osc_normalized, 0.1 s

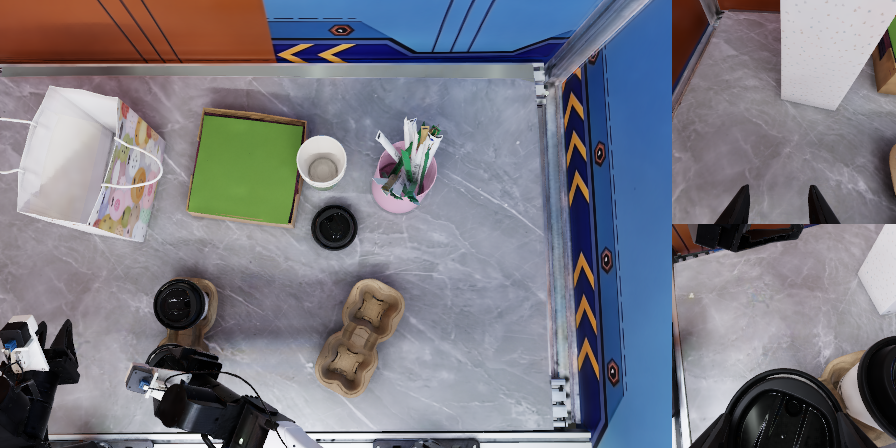R 176 146 144, 28 71 -65, 93 -36 0, 68. L 248 336 152, 81 5 -58, 7 -100 0, 38. Camera 288 -137 1152, 14 0 -99, -1 -100 0

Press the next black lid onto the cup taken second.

[0.000, -0.002, -0.007, 0.000, 0.000, 0.000, -0.38, 0.000, 0.000, 0.000, 0.000, 0.000, 0.000, 0.18]
